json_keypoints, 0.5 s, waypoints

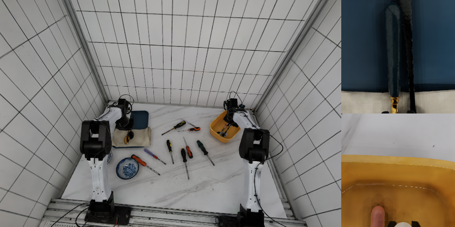R 585 -370 42, 43 -39 -81, -64 -77 3, 14. L 468 331 38, 23 1 -97, 8 -100 1, 16. Camera -107 21 857, 67 4 -74, 8 -100 2
{"right": {"points": [533.8, -323.0, 139.6, 596.1, -357.3, 41.5, 574.5, -383.1, 42.6]}, "left": {"points": [440.8, 329.6, 155.3, 469.3, 312.6, 38.5, 466.4, 348.6, 38.2]}}

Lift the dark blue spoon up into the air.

{"right": {"points": [534.0, -322.6, 117.2, 592.4, -364.5, 20.7, 579.4, -379.6, 21.4]}, "left": {"points": [441.4, 331.6, 137.1, 469.9, 315.9, 20.2, 466.7, 351.5, 20.1]}}
